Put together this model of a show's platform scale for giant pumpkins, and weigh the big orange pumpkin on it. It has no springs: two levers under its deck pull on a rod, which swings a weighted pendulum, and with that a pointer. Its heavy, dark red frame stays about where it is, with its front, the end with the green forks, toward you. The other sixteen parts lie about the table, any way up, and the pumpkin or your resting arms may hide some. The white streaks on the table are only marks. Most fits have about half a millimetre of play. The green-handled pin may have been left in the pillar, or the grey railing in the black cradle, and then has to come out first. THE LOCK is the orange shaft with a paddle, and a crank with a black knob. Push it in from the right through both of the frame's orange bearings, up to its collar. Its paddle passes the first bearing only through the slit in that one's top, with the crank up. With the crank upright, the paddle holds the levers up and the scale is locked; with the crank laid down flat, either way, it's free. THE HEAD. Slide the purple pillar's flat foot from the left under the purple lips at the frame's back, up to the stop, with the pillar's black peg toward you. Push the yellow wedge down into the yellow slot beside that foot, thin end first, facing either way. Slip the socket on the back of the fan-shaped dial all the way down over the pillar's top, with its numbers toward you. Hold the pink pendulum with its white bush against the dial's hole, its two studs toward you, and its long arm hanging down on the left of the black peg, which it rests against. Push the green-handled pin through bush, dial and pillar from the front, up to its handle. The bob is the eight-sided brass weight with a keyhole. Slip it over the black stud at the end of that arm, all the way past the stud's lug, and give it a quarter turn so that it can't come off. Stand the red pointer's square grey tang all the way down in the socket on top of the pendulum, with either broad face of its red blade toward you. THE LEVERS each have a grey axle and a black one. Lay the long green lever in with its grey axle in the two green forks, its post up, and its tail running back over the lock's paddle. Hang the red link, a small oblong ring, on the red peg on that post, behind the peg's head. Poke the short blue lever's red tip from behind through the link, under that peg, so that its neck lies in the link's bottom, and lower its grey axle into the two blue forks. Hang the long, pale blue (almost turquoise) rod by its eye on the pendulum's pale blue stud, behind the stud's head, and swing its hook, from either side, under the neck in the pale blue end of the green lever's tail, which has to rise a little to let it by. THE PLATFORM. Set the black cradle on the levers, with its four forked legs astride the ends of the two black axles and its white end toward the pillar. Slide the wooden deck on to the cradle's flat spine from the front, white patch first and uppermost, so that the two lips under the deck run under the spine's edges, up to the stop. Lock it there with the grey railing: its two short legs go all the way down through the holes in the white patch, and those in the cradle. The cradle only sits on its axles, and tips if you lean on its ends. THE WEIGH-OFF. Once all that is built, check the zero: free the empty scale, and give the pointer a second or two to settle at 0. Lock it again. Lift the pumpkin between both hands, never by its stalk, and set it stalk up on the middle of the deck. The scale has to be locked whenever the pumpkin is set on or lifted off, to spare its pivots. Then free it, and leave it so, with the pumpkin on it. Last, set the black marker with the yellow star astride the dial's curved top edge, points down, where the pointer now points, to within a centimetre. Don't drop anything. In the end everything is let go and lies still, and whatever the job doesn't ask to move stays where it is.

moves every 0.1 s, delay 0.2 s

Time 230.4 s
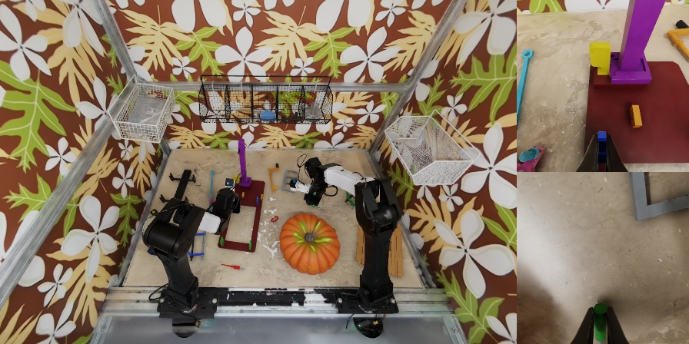C551 R561719377493600504548500588012 L473711381511556582599500487006

R501504498
R501504498
R501503497
R501504497
R501503497
R502504497
R502504497
R501504497
R501503497
R502503497499500500517 L500500498
R502504497499500500517 L499501496500499500495
R501503497499500500514 L499501494
L499501493
R500497503 L498501491499498499495
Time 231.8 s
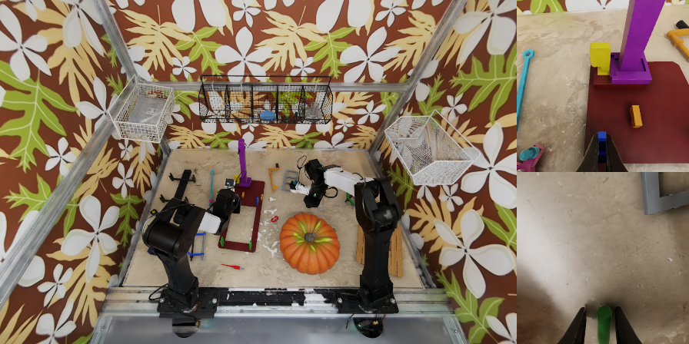C551 R562720376493600503548501588027 L473711381510556582599500488006

R500497503 L498501490
R499497503 L497501489
R499497503 L497501490498499500495
R500497503 L497501491
R500497503 L497501491498499500495
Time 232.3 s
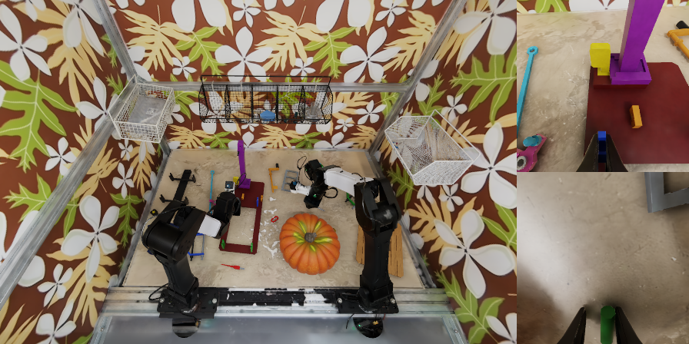C551 R562720376493600503548501588027 L473711378508555583599500490006

R499497502 L497501492
R499498501 L497501492
L498501495
L498501496
L498501497
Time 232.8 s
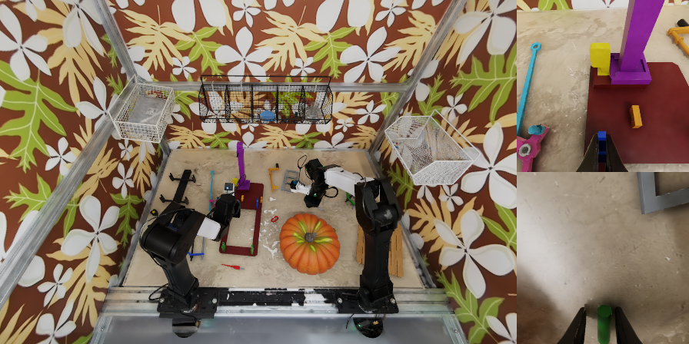C551 R562720377493600504548500588027 L472711376507555583600500491006

L498501497
L498501497
L498501497
L499501498
hold
hold
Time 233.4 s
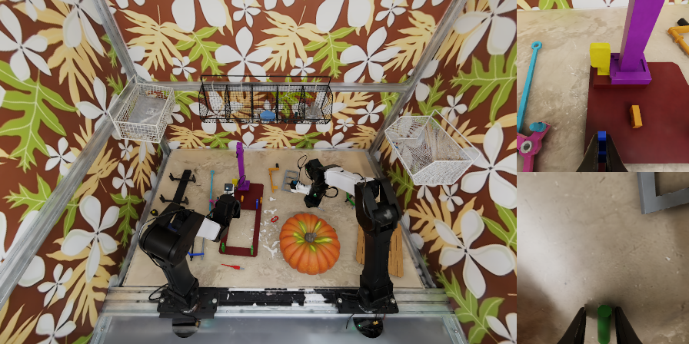C551 R562720377493600503548500588027 L472711376507555583600500491006

hold
L498500500499499500525
L497500501500499500525
L497499502501499500518
L500495507504499499500
L502491510505500499500
